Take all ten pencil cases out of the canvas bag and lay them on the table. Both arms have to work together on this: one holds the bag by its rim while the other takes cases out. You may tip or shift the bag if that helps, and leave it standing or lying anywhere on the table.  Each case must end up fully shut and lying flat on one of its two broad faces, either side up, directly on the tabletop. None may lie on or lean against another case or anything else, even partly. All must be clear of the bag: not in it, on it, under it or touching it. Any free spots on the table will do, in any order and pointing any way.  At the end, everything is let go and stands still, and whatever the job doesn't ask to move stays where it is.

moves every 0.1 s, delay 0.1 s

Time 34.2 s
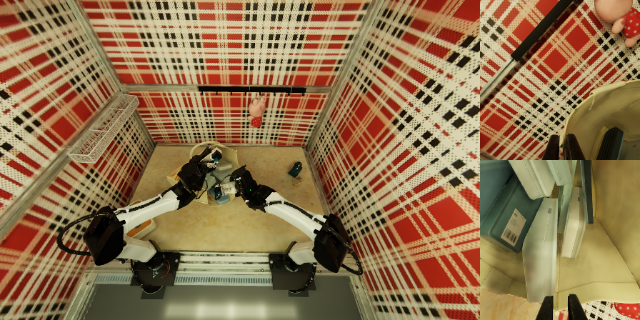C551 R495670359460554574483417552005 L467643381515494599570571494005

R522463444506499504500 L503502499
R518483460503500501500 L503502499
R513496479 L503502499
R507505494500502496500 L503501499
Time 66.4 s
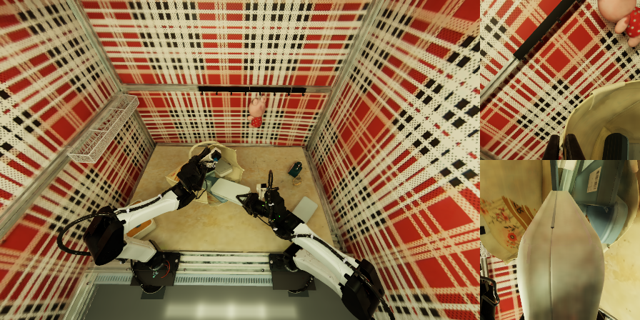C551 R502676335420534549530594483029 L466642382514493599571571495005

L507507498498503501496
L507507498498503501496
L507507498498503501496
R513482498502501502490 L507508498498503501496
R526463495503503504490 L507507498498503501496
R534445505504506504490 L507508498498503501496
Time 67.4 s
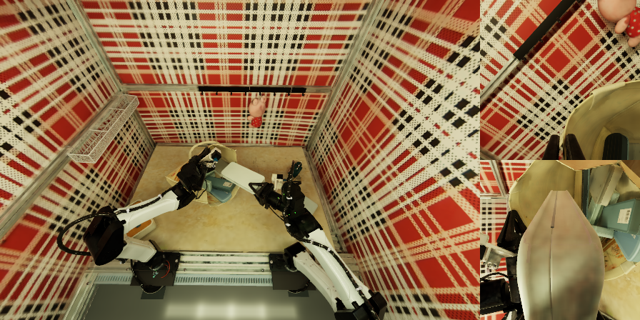C551 R516655340425524562522597489029 L466642382514493599571571495005

R521493512496506497490 L507508498498503501496
R519491516498506498490 L507507498498503501496
R520492522498506498490 L507507498498503501496
R526490530499508497490 L507508498498503501496
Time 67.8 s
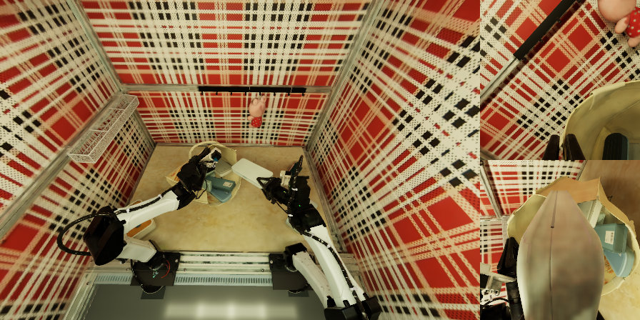C551 R524655346433530568523595481029 L466642382514493599571571495005

R520487523501506498490 L507507498498503501496
R510492525501504498490 L507507498498503501496
R504499530499502497490 L507507498498503501496
R504499539499503497490 L507507498498503501496
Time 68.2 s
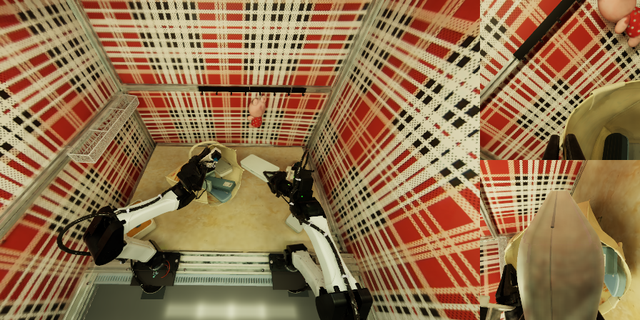C551 R531657355440535572524594474029 L466642382514493599571571495005

R504493532502503498490 L507508498498503501496
R502494533503503498490 L507508498498503501496
R498492537504503498490 L507508498498503501496
R495496546504503497490 L507508498498503501496
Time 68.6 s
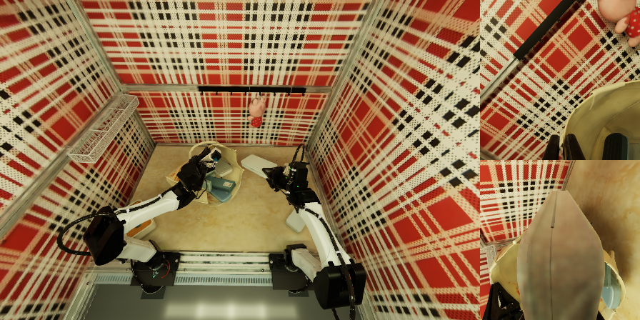C551 R532662364442542570526591467029 L466642382514493599571571495005

R497495538504503498490 L507508498498503501496
R493496535504501498490 L507508498498503501496
R489496537505501498490 L507507498498503501496
R485498544505500498490 L507508498498503501496
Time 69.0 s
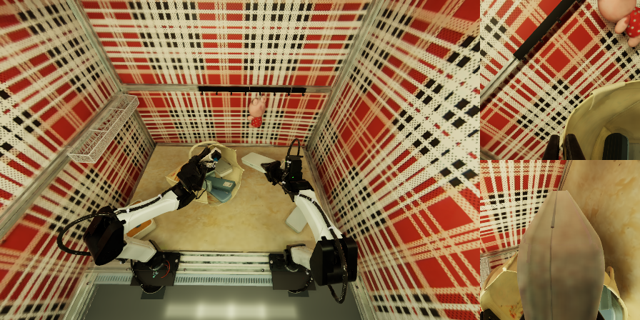C551 R531666375444546569528589463029 L466642382514493599571571495005

R488498535504500499490 L507507498498503501496
R487500534504500499490 L507507498498503501496
R485499535505500499490 L507508498498503501496
R480502541505500499490 L507508498498503501496
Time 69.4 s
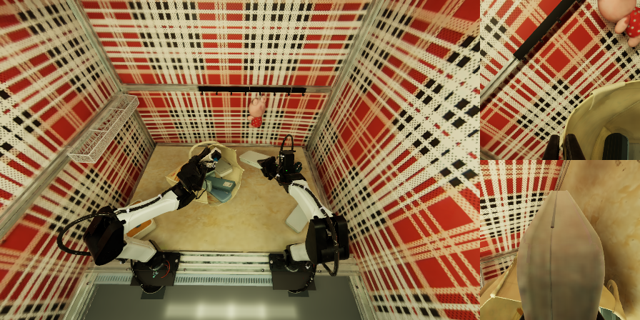C551 R527672384445549567530587461029 L466642382514493599571571495005

R484500533504500500490 L507507498498503501496
R484503533503501500490 L507507498498503501496
R483503534504501500490 L507508498498503501496
R478506541504500500490 L507508498498503501496
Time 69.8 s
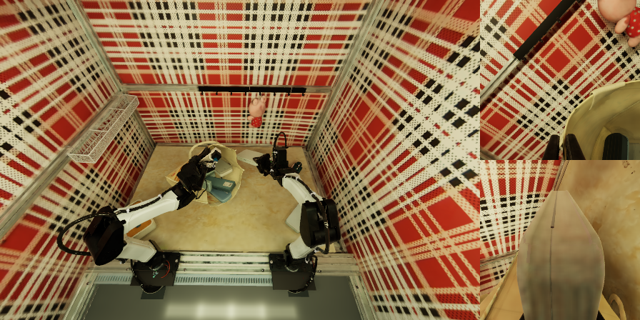C551 R523677393445551566532586460029 L466642382514493599571571495005

R482504532503500501490 L507507498498503501496
R482507531 L507508498498503501496
R481507531503501501490 L507508498498503501496
R476510538503501502490 L507507498498503501496
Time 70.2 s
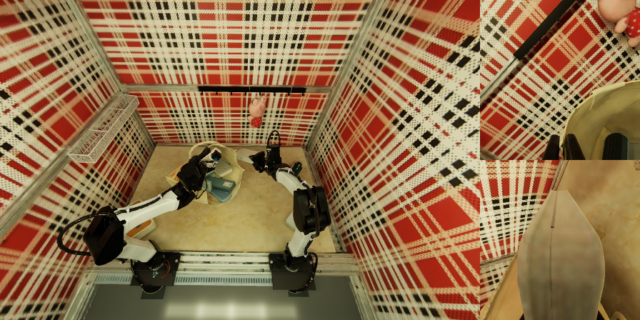C551 R518683401444552565534585460029 L466642382514493599571571495005

R479507530503501502490 L507508498498503501496
R480510529502501502490 L507508498498503501496
R480512529502501502490 L507508498498503501496
R477512534503501502490 L507507498498503501496
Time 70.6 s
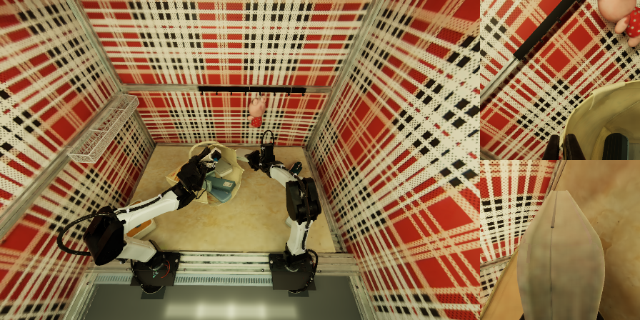C551 R512689408443553563535585460029 L466642382514493599571571495005

R477517531502500502490 L507507498498503501496
R479518526 L507507498498503501496
R483518522502501502490 L507508498498503501496
R485517520503501502490 L507508498498503501496
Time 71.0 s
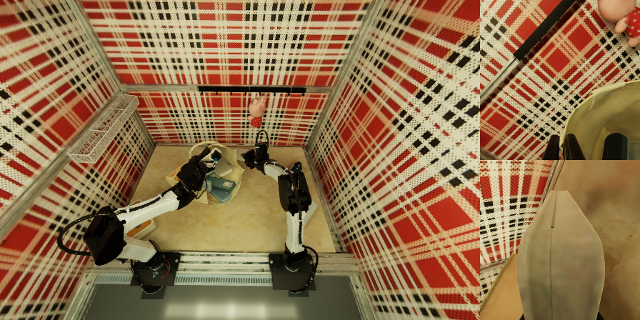C551 R507697416443554562536584460029 L466642382514493599571571495005

R489510515503502502490 L507508498498503501496
R491502512503502503490 L507508498498503501496
R494496509503502502514 L507507498498503501496
R494496508502502502509 L507508498498503501496
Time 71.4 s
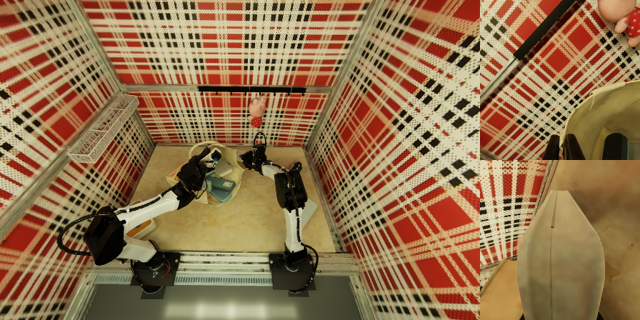C551 R505701418442553562535585461029 L466642382514493599571571495005

R495497508502502502508 L507508498498503501496
R495498507 L507507498498503501496
R495499506 L507508498498503501496
R497502503 L507508498498503501496
